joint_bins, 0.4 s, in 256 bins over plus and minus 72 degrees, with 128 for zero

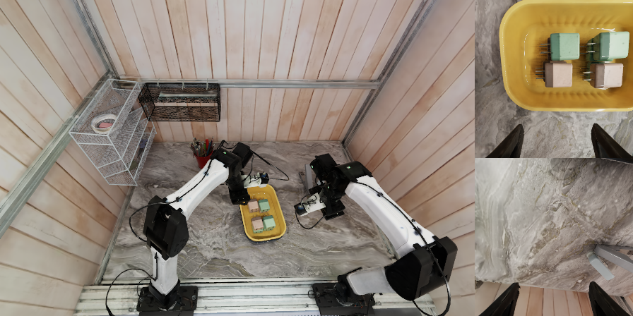R joints 17 84 78 -80 8 -90, 251 -247 181, 9 -9 -99, 95 30 6, 72. L joints -35 111 104 -72 12 45, 317 39 164, 4 -27 -96, -99 -15 0, 69. Camera -83 71 880, 63 -2 -77, -2 -100 0

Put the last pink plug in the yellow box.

done
